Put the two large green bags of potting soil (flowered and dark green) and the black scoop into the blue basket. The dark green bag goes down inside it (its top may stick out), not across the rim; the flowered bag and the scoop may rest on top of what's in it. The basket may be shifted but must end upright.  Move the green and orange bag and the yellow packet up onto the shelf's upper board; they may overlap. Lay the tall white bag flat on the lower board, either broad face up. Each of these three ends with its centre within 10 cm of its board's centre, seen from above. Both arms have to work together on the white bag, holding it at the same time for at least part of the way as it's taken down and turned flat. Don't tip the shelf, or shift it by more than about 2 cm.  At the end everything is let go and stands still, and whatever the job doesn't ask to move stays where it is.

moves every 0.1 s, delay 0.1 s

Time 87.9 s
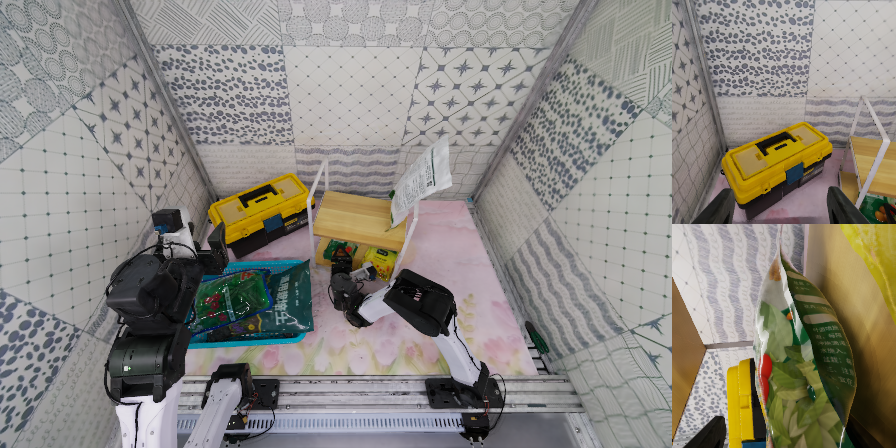C551 R506697381496510599498599490069 L436606337499509600600499501060

R493500501500497499500
R493500501500497499500
R493498501500497500500
R494498501
R496499501
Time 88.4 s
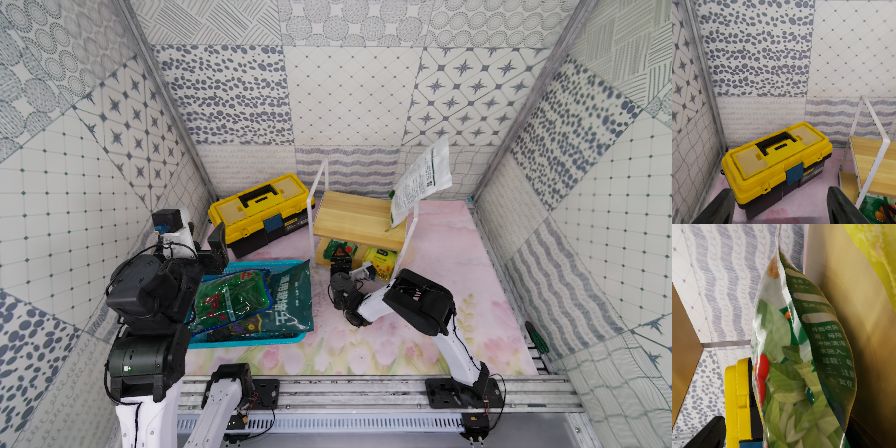C551 R506697381495510599499599490069 L436606337499509600600499501060

R498500500
hold
hold
hold
hold
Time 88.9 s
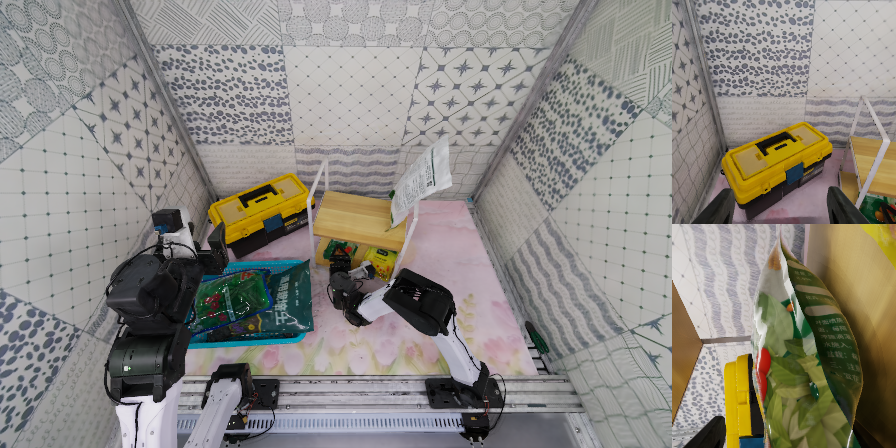C551 R505697381494510599500599490069 L436606337499509600600499501060

hold
R500499500500500500460
R500499500500500500460
R500498500500500500460
R500497500501500501466
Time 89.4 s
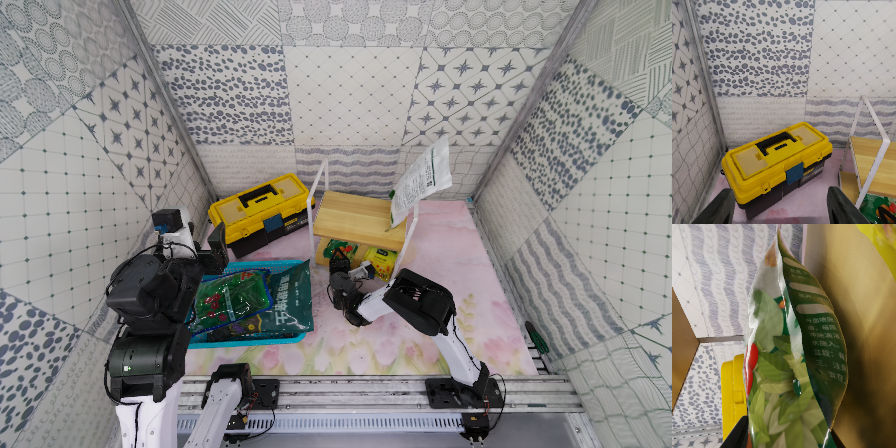C551 R505698381494511599501599489034 L436606337499509600600499501060

R500497500501500501468
R500497500501500501468
R500497500501500501468
R500497500
R500497500
R500494500
R500491500502500501490
R500486500503500500490
R500480500504500500490
R500475497506500500490
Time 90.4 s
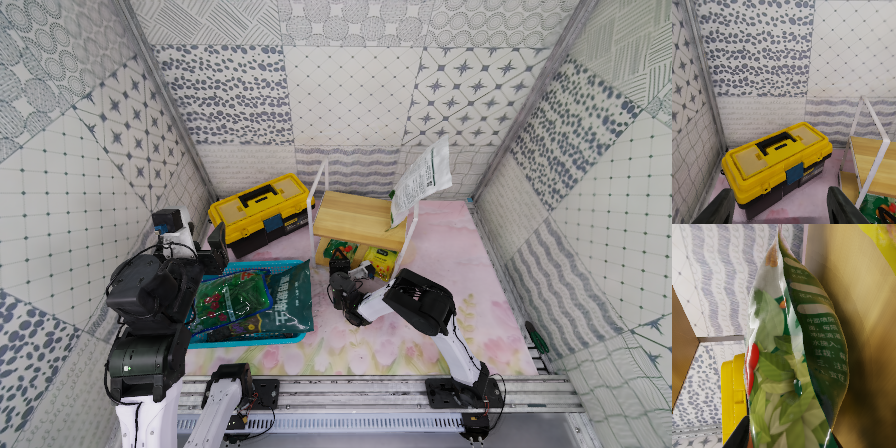C551 R505698381493511599501599489033 L436606337499509600600499501060

R499471494507500500490
R499469484507501501490
R498468475507501503490
R499466462506500504490
R500464454506500505490
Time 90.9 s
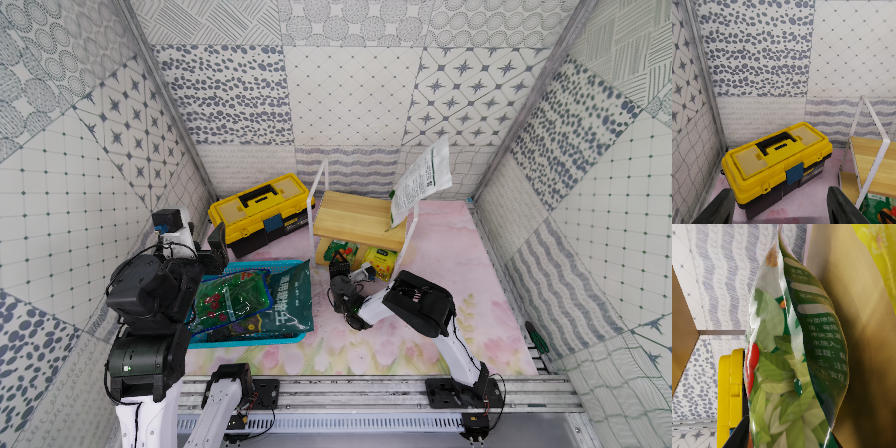C551 R505698377493511599507599490033 L436606337499509600600499501060

R502464467506501506490
R506462469506502507490
R511461469506502508490
R515460465506502508490
R512458460507501509490
